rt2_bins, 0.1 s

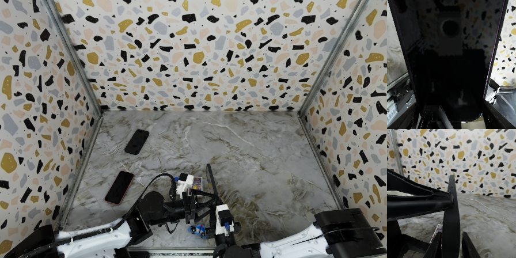R 127 -21 215, 99 17 2, 17 -98 4, 25. L 124 -5 231, 19 -98 1, 0 1 100, 74. Camera -138 62 889, 65 -1 -76, 0 -100 1

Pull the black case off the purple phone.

0 128 128 128 128 128 128 183 127 127 128 129 128 127 118
